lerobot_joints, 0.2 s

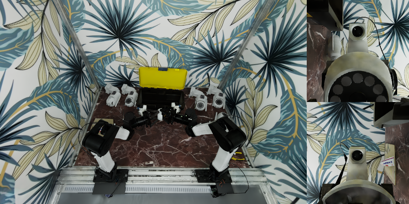R joints 27 104 39 65 -42 90, 339 -1 174, 35 94 -1, -1 -1 -100, 62. L joints -24 99 31 69 45 -90, 317 31 175, 35 -94 1, 1 1 100, 80. Camera -125 58 884, 62 0 -79, 0 -100 0
{"right_j1.pos": 27.3, "right_j2.pos": 103.6, "right_j3.pos": 38.6, "right_j4.pos": 65.4, "right_j5.pos": -42.0, "right_j6.pos": 90.2, "right_grip.pos": 68, "left_j1.pos": -24.5, "left_j2.pos": 99.1, "left_j3.pos": 31.0, "left_j4.pos": 68.7, "left_j5.pos": 45.1, "left_j6.pos": -90.2, "left_grip.pos": 88}

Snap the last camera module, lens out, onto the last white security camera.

{"right_j1.pos": 27.3, "right_j2.pos": 103.6, "right_j3.pos": 38.6, "right_j4.pos": 65.4, "right_j5.pos": -42.0, "right_j6.pos": 90.2, "right_grip.pos": 56, "left_j1.pos": -24.7, "left_j2.pos": 99.7, "left_j3.pos": 32.3, "left_j4.pos": 67.7, "left_j5.pos": 45.0, "left_j6.pos": -90.2, "left_grip.pos": 89}
